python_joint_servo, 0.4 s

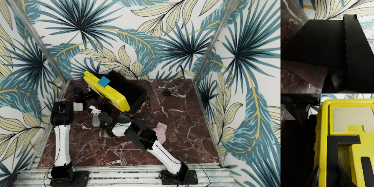R joints 57 143 93 58 52 -104, 441 138 158, 99 9 6, -7 13 99, 33. L joints 4 150 92 59 66 -91, 580 190 82, 47 -88 0, 1 0 100, 0. Camera -86 -82 925, 60 -1 -80, -1 -100 0
right.servo_j([0.999, 2.500, 1.618, 1.004, 0.910, -1.813])
right.gripper.move(0.033)
left.servo_j([0.072, 2.622, 1.602, 1.036, 1.153, -1.588])
left.gripper.move(0.000)

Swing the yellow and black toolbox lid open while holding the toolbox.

right.servo_j([1.003, 2.497, 1.613, 1.024, 0.905, -1.805])
right.gripper.move(0.023)
left.servo_j([0.072, 2.633, 1.598, 1.039, 1.149, -1.590])
